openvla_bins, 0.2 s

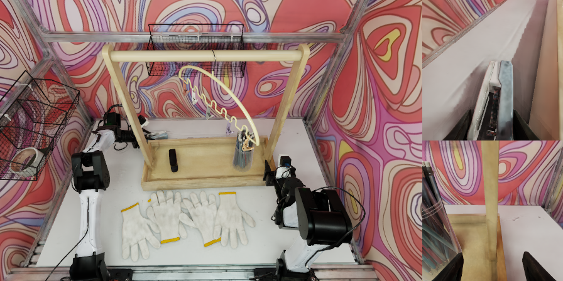R 254 88 921, -5 -71 70, 100 -4 3, 69. L -296 -15 1137, 79 4 61, 46 63 -63, 45. Camera 884, 0 -64 -77

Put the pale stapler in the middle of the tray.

128 128 128 128 128 128 193 127 128 127 127 128 127 0
